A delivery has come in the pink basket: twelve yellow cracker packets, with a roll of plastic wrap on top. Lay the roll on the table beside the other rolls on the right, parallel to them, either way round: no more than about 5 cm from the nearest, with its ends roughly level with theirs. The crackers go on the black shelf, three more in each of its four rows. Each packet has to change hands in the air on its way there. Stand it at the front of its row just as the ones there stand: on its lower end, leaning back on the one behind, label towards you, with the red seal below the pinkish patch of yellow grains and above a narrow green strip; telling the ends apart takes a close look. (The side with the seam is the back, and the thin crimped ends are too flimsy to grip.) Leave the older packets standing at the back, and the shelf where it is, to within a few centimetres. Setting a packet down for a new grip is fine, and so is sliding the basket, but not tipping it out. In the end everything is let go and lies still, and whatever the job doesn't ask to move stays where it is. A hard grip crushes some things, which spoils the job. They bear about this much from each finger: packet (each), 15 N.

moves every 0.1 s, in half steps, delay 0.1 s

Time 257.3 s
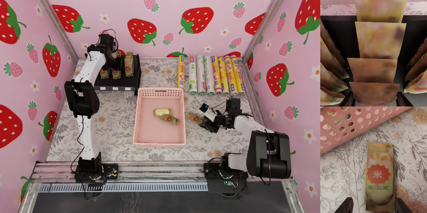C559 R558716355445575537555500584053 L435692431500589545600502497052

R498528514499506494500
R498528514499506494500
R502524514499506494500
R502524514499506494500
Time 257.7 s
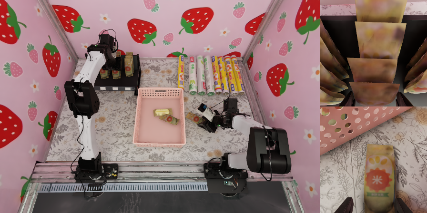C559 R556718356445575536555500583053 L435692431500589545600502497052

R500524512501506494500
R498526512499506494500
R498528512499506494500
R502522514499506494495
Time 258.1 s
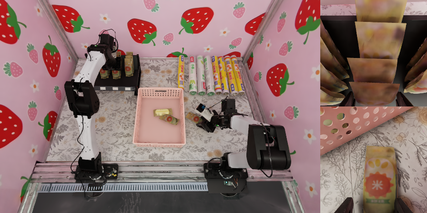C559 R555720357445575536555500583053 L435692431500589545600502497052

R506518511501506494495
R507514509501506494495
R507514505499506494495
R506514503499504494495
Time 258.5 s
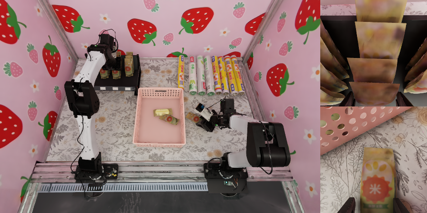C559 R554721358445575537556500583047 L435692431500589545600502497052

R506514503499504494495
R506512503499504496495
R504508501499502496495
R502504502500502498495
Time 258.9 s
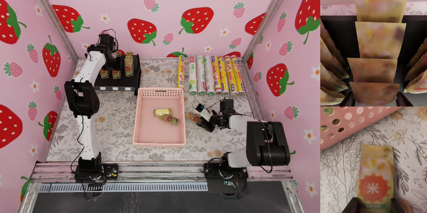C559 R555722358447576538557499582039 L435692431500589545600502497052

R500500502500500500495
R500500500500500500495
R500500500500500500495
hold
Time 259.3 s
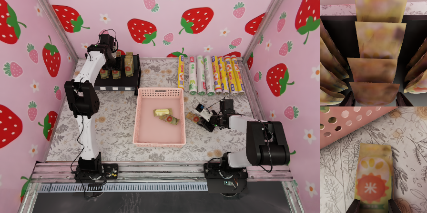C559 R555723359448576538557498582033 L435692431500589545600502497052

hold
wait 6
R503480496 L501484492
R505462493 L500470486
R509434491 L501450476500500500512
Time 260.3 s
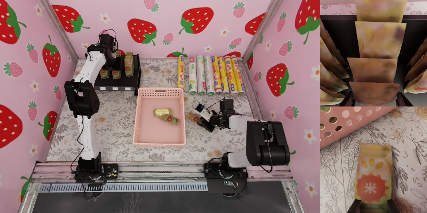C559 R555722358448577538557499582031 L435692431500590545600502497052

R511410492 L502428471502500500512
R499386494506502503500 L514404456503498496507
R482374488509504505500 L525392442503496492500
R458392487509506507500 L539414430496492486500
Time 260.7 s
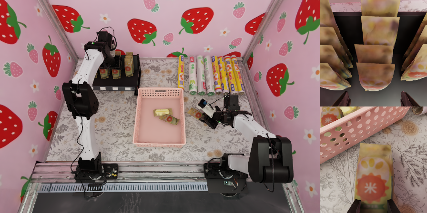C559 R556708359448574542558495581031 L435684427500590544600501498063

R442414492509510507500 L555440428491490481500
R437434500511514507500 L565466427487490478500
R459450510509518507500 L553486443487492481500
R459444526517522508500 L550494439485490482500
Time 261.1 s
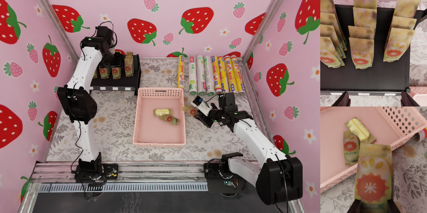C559 R545696355446571545557492582031 L441674418505590543600494501064

R452436535525524509500 L552496437485486482500
R436426535532524510500 L561492429483486480500
R452430537530522510500 L553488443487488481500
R455430542532526512500 L551486443487488481500
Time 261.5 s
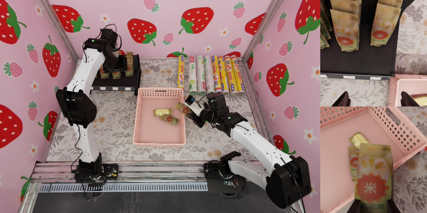C559 R535692355447567552561487578031 L449673409510592537599487506064

R448428545534528514500 L550490439483486482500
R427424544538526515500 L557492430481484482500
R443432544534524516500 L551494441484488486500
R444432550537528517500 L550494437482486486500
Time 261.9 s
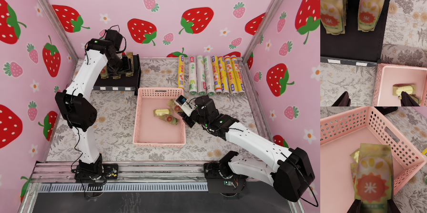C559 R525689356448560561565481574031 L457671401515593533597480512064

R438430553541530521500 L550492435480484487500
R420432549543528520500 L555492426478482485500
R439432544537526521500 L546494437480486489500
R440430546540528525500 L544492438480486489500
